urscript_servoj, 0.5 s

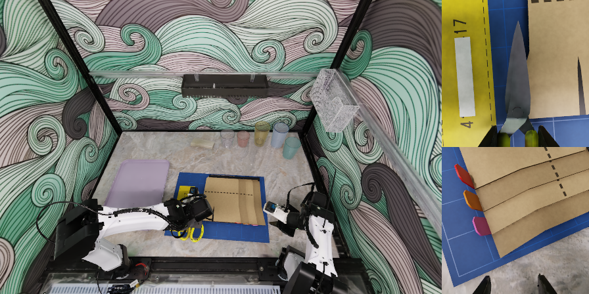R joints -27 55 30 -59 -38 -94, 169 -276 87, 36 51 -78, 90 -41 15, 41. L joints -64 90 52 -37 -22 -55, 186 53 65, 44 -5 -90, -13 -99 0, 34. Camera -127 -68 887, 65 1 -76, 1 -100 0
servoj([-0.4714, 0.9609, 0.5152, -1.0213, -0.6587, -1.6330]) # right
rq_move(147) # right
servoj([-1.1200, 1.5693, 0.9004, -0.6509, -0.3816, -0.9636]) # left
rq_move(166) # left

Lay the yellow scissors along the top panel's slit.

rq_move(145) # right
servoj([-1.2897, 1.7982, 1.1628, -0.7688, -0.5148, -1.1970]) # left
rq_move(203) # left
